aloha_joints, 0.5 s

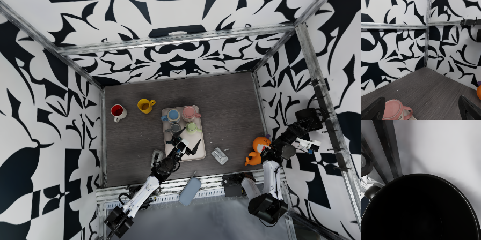R joints -33 69 38 50 20 62, 292 -564 367, 56 -77 30, -13 -44 -89, 81. L joints -47 75 45 35 -3 -2, 299 -16 312, 69 -72 5, -72 -69 3, 94. Camera 232 55 1088, 19 -3 -98, -12 -99 1
[-0.824, 1.316, 0.777, 0.613, -0.044, -0.027, 1.00, -0.578, 1.207, 0.660, 0.865, 0.352, 1.089, 0.87]

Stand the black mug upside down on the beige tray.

[-0.852, 1.436, 0.915, 0.622, -0.050, -0.011, 1.00, -0.578, 1.206, 0.660, 0.865, 0.343, 1.087, 0.67]
